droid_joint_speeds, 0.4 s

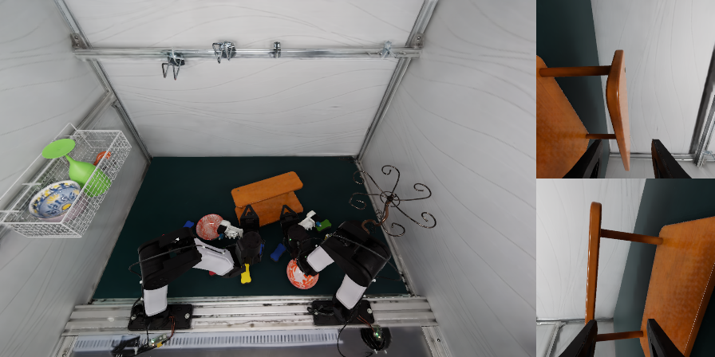R joints 40 97 18 69 31 86, 340 -132 112, 98 15 -16, -13 -18 -98, 43. L joints -64 111 44 62 -68 -93, 318 14 153, 100 8 -4, 4 -2 100, 43. Camera -131 -45 879, 64 -2 -76, -2 -100 1

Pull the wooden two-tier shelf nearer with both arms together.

[-0.11, 0.20, 0.08, 0.21, -0.01, 0.11, 0.53, 0.00, 0.21, 0.16, 0.22, -0.04, 0.10, 0.52]
